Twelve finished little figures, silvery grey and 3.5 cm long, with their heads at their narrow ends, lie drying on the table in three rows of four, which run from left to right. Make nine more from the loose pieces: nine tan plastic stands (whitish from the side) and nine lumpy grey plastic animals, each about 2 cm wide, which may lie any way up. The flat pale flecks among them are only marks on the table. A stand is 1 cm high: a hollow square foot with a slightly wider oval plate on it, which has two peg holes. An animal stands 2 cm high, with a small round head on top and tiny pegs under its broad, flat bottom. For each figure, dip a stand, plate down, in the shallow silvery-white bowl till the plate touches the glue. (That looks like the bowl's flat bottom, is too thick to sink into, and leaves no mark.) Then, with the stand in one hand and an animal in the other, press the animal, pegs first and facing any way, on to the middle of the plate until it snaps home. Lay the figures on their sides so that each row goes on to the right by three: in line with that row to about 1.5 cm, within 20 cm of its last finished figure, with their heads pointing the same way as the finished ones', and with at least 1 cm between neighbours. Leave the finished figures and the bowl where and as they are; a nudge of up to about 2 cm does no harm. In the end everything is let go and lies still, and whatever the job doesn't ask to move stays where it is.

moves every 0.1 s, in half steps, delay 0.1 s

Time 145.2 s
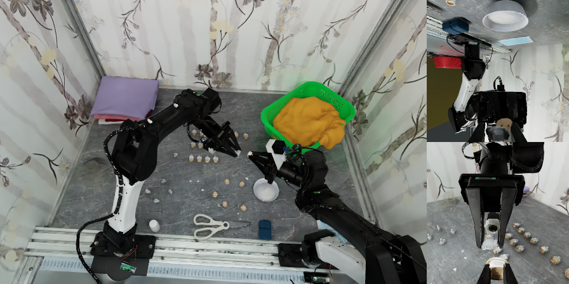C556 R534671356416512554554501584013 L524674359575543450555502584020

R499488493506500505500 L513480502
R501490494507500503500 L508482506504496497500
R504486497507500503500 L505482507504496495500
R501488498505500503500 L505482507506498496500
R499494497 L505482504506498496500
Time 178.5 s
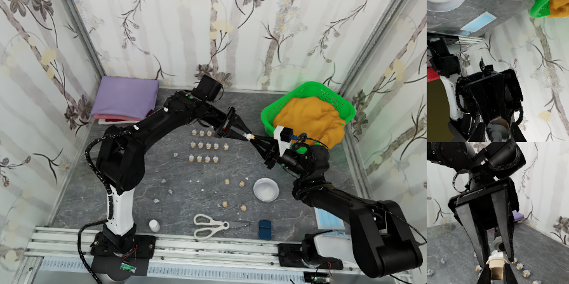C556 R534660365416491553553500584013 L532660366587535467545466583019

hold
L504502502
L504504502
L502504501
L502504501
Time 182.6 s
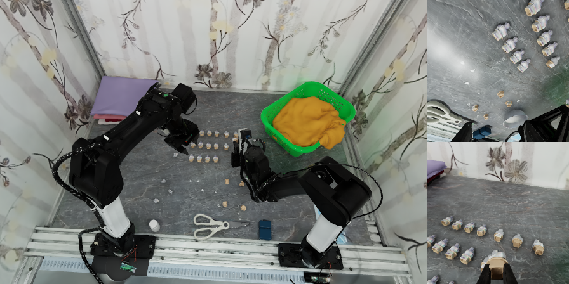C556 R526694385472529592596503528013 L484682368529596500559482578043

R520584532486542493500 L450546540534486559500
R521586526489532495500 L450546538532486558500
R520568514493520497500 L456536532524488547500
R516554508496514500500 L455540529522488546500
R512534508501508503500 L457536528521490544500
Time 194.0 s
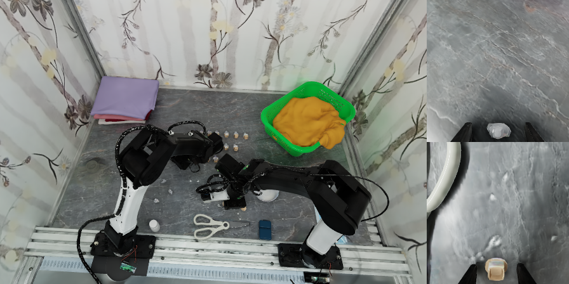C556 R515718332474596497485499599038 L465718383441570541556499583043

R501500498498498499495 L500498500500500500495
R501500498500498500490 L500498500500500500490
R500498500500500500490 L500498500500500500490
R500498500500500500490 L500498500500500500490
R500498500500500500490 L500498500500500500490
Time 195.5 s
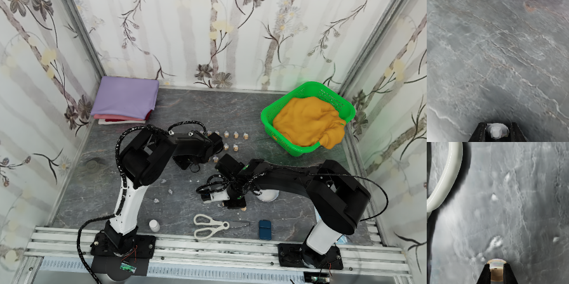C556 R515718332474596496484500599013 L465719383441570541556499583019

hold
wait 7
R499486502502502501500 L502488501
R502472501500506500500 L502478501497500496500
R513440506501516498500 L504458500492500485500
R526412510501528498500 L508440502486500473500
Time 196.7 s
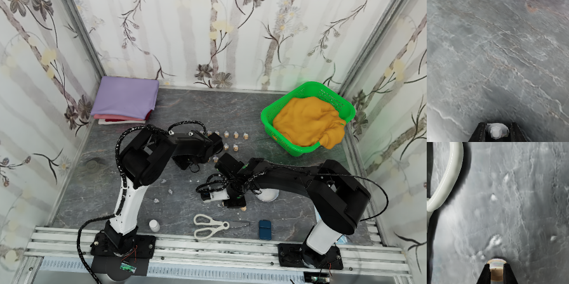C556 R515718332474597496484500599013 L464718382441570540556500583019

R553416519503540499500 L513430500482500460500
R577436524502546496500 L520428496478500454500
R573470515499538493500 L520452490479502461500
R581494512496538489500 L528472484476504462500
R585508512495540491500 L532484480473504460500
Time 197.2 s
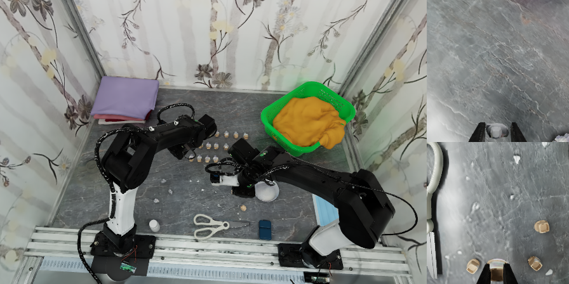C556 R523703338472596503506499600013 L464707384453582532555498584019

R577508511497536492500 L534484485478504463500
R576504517501540494500 L540480486479502456500
R572502517502544496500 L547482485477504451500
R580504519502550496500 L553484483473502445500
R583504522504554497500 L557484483473502440500
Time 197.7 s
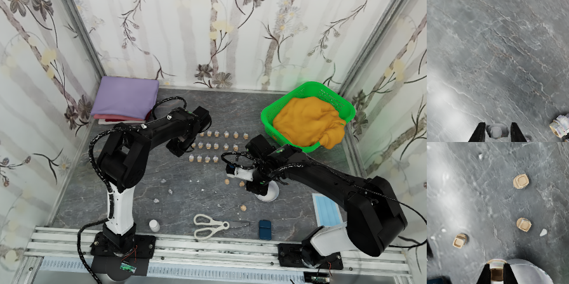C556 R537704342475597507531501595013 L467707382469593518555501584019

R572504521503554499500 L558484481471502440500
R565508518503554499500 L561482480471504440500
R550520515504546500500 L561480480472504438500
R540532513504540500500 L560482482472504438500
R527546504506528501500 L561486480470504439500
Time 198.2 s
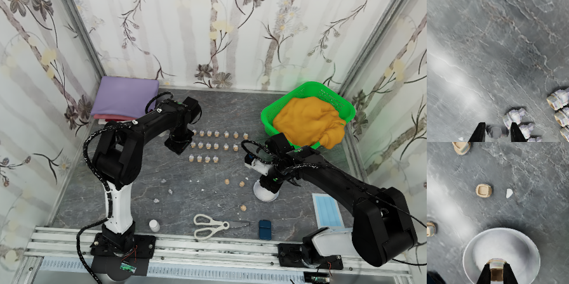C556 R550705346479597513559502581013 L472706379497600501553501585019

R520554501506518501500 L560486482470504439500
R516548494509512500500 L561490483470504439500
R516538490509508500500 L558496481467504440500
R515528487509506500500 L556494480464504441500
R518522486511504501500 L556488485465502439500
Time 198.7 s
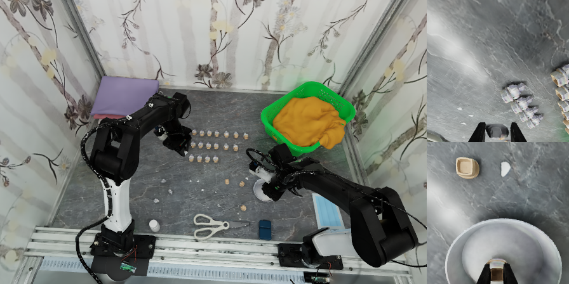C556 R554715342480597513565503576013 L477705377525595484553500585019

R513516491509504500500 L554484484467502440500
R514516489505504498500 L553480483469502440500
R512504494 L548478483473502449500
R507492499 L544478488479500456500
R499466511502502496500 L536478491486498469500
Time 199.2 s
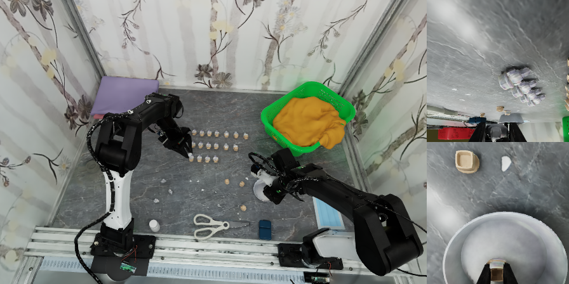C556 R554716341478596517565501576013 L481706375548582468554501584019

R493438523503502499500 L529480494490498475500
R491436529506502501500 L526482497492498480500
R487436523511502510500 L523484498493496483500
R486442511512500517500 L522488500493496483500
R479438507518498527500 L526486497494496486500
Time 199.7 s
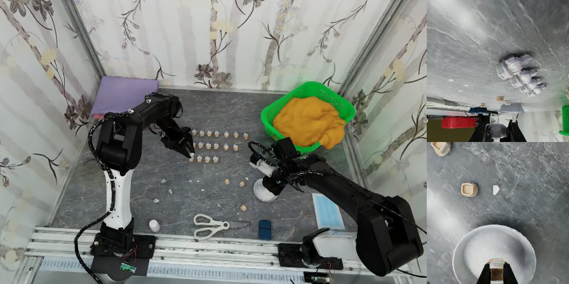C556 R552706346476595520565501576013 L483704375553578466555499584019

R471430515527494535500 L528484493493498488500
R465434517531492542500 L539470488494498488500
R464438520534490545500 L553460483493498488500
R464450516532490544500 L568448475491498487500
R462450515533490542500 L578434471490498484500
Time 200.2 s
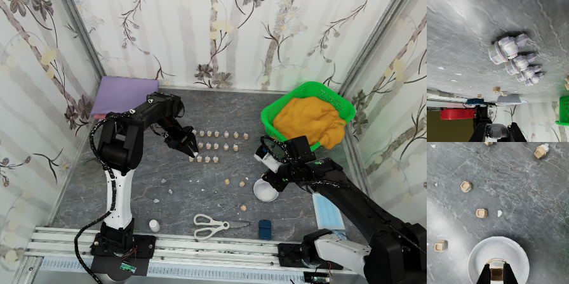C556 R549695348456584532564504577013 L488701374558573464554499584019

R466458515528492534500 L562442477491498487500
R467454517530492534500 L561434476490496484500
R468452520532492535500 L564428473489496481500
R474458516527494531500 L555436478490496484500
R472452517530496534500 L561430474491496482500
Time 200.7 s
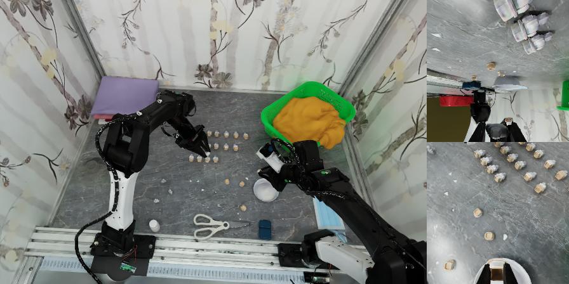C556 R544689350440569540560505580013 L499694370562567459555500584019

R469446518533496538500 L568424470490498480500
R475452515528496534500 L557430474491496482500
R474446516532496535500 L564422473491498478500
R473440518535496539500 L566418474489496477500
R475446515531496533500 L557424479491496478500
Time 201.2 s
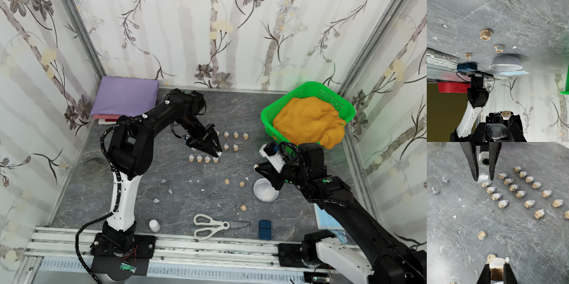C556 R541684351428552547557505582013 L510687366567559455555502584019

R477442516531496533500 L558424477493498479500
R479438516532498531500 L554430480494498480500
R481446511530498530500 L553430483497498479500
R485452508527498526500 L545434484499498479500
R480444508532498531500 L546432482499498479500
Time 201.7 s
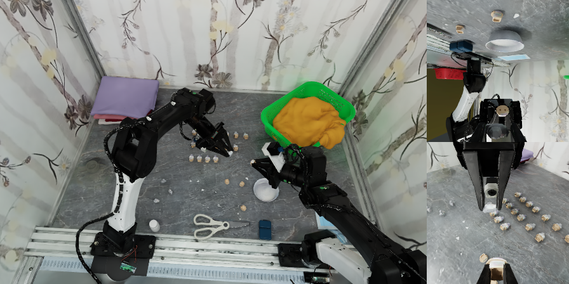C556 R537679353421535551555504583013 L519680362571551452554504584019

R476436508535496537500 L549428481499498479500
R479442507533496534500 L544430483501500480500
R484442506528498529500 L536432484504500482500
R488444501525498521500 L524438492506500483500
R492454498522498515500 L516446494507498486500
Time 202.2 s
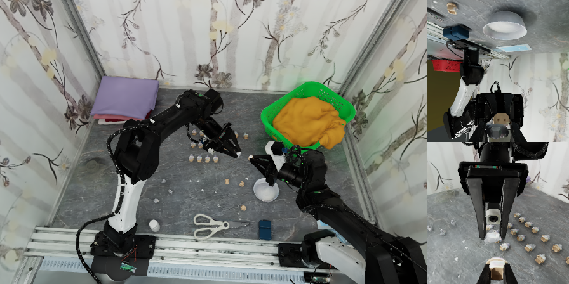C556 R535674356417517553555503584013 L525677360573546450554506584019

R494470495515498510500 L512448494507500486500
R494482495510500507500 L511450492507500486500
R496486494508500506500 L511450492507500486500
R496488494508500506500 L509452491507500486500
R499488497506502505500 L507458490506502487500
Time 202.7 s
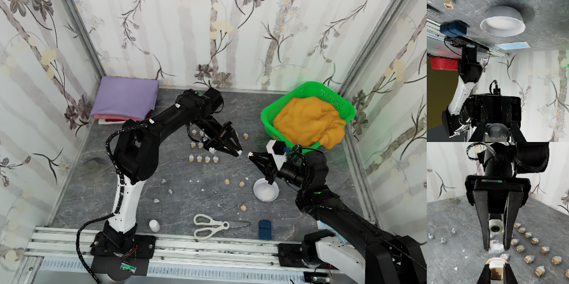C556 R534671355416511553553501585013 L525674360575545451553505585019

R498486499507502503500 L504478491503502493500
R501488503505502503500 L504500497
R504492502 L502510501
R504496502 L499512502
L499512502
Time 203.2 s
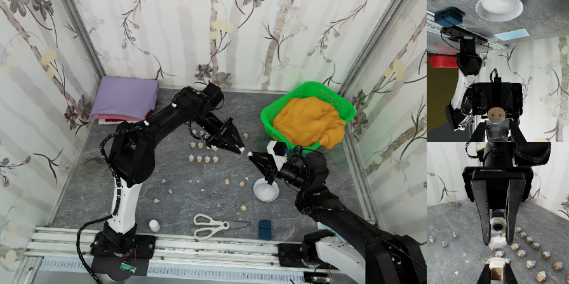C556 R534669355415508553553500585013 L526669359577543452553499585019

L499512502
L499510502
L500510500
L499510502
L499510502
L499508502
L501508503
L502510501
L502510501
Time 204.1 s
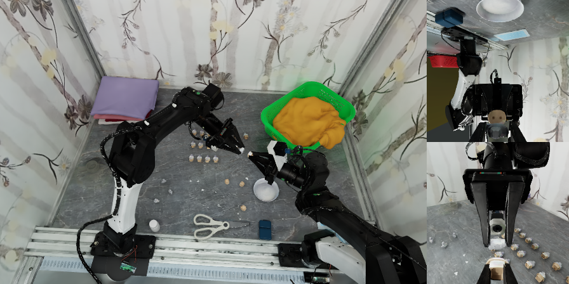C556 R534669355415508553553500585013 L526669359576543452553500585019

L505512498
L508512497
L509510495
L508506497
L508500497
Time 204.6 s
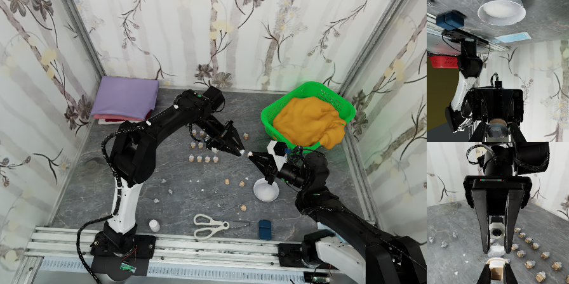C556 R534669355415508553553500585013 L527672358576543451554501584019

L510496498
L509494495
L508492497
L505492498
L503492499
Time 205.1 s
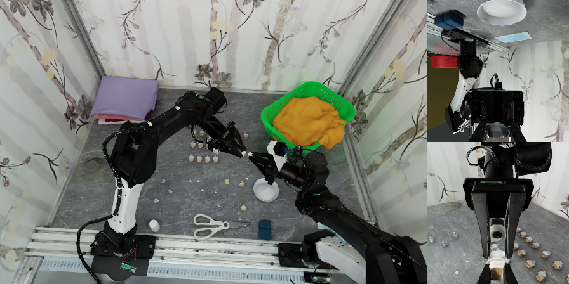C556 R534669355415508553553500585013 L528672358576543451554501584019

L502492501
L501492498
L501492498
L501492498
L500492500
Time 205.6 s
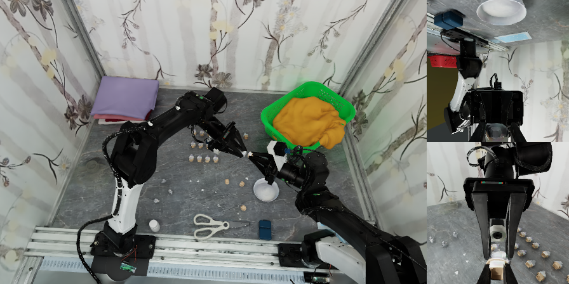C556 R534669355415508553553500585013 L528672358576543451554502584019

L500492500
L497492501
L498492499
L498492499
L498494499
L498494499
hold
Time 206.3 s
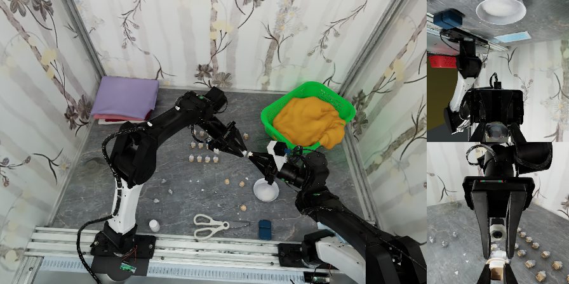C556 R534669355415508553553500585013 L529672357576543451553501584019

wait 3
L503500499
L505498498
L512496493
L518494491
L521490488
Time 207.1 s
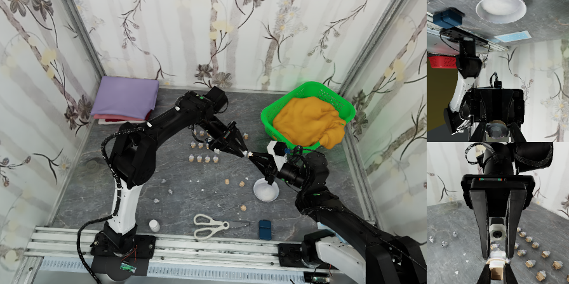C556 R534670355415508553553500585013 L529671357576543451554501584019

L526490484
R498496499 L520492487
R498496499 L517494488
R500496500 L520492485
L514494489
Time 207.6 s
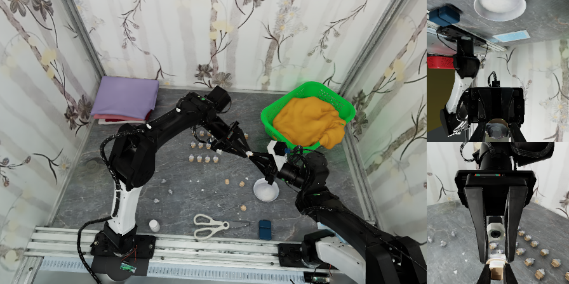C556 R534670355416509554554501584013 L531670356576545453552501585019

L509496491500504496500
R498496499 L506496492500504496500
R498496499 L503498495500504496500
R498496499 L499500497500504496500
R498496499 L499500497498504495500
R498496499 L500500496498504495500
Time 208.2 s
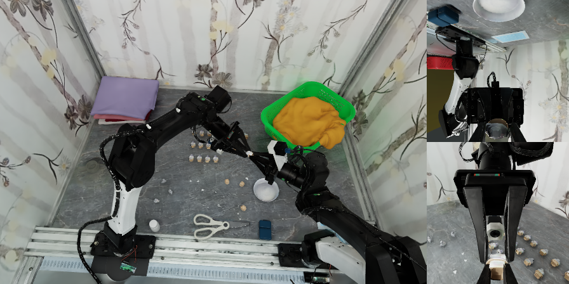C556 R534670355416509554554501584013 L531670356576545454552501586019

L500500496497504496500
L500500496497504496500
R498496499 L500500496497504496500
hold
hold
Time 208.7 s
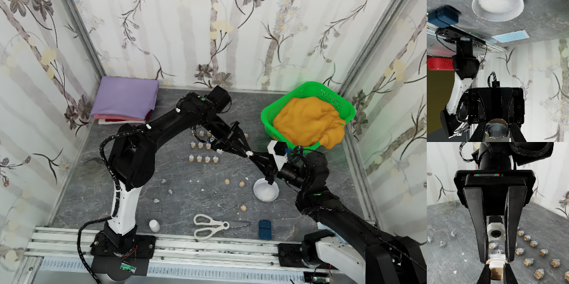C556 R534670355416509554554501584013 L531670356576545453552499585019

hold
hold
hold
hold
L502504501
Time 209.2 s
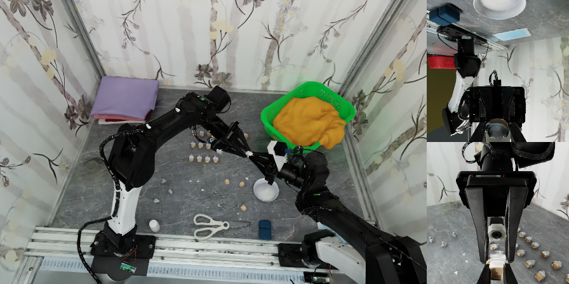C556 R534669355416508553553500585013 L531670356576544453553499585019

L502504501498500499520
L502504501498500499520
L504504502498500499513
R502508501 L503506504
R502510501 L502506505
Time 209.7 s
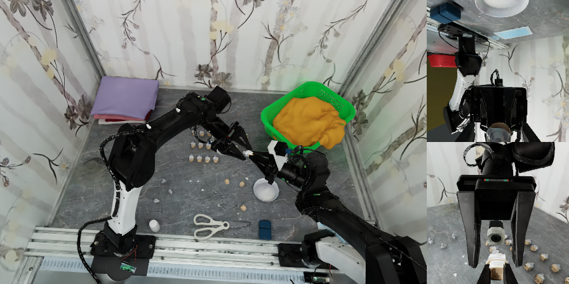C556 R534668355415507553553499585013 L531669355576543452554500584038

R502508501 L500502504
R500508500 L500500504
R500508500 L500500504
R500508500 L494498508
R500506500 L488496512
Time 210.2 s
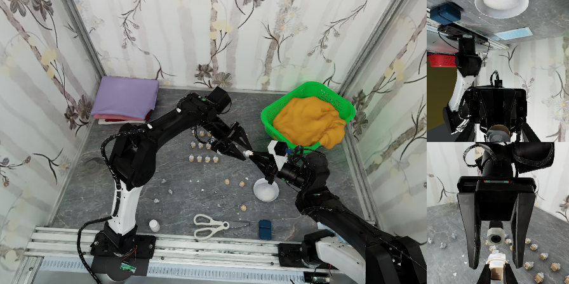C556 R534669355416507553554499584013 L531670355576543451554500584038

L469494518502498501500
L451490527503498504500
R505504504498502499500 L430504522511498510500
R509508509498506499500 L417522511520498514500
R509508509498506499500 L433528496517500515500
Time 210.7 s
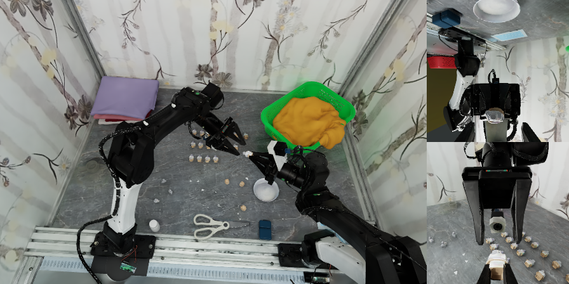C556 R534670355416508553554500584013 L526669359577543453552499585038

R509524522495516497500 L429534486525500521500
R509540536491524496500 L426528484538500523500
R510540538492526494500 L429522486539500521500
R509546546492534494500 L429522495546498524500
R510546558492542494500 L429530504551498527500
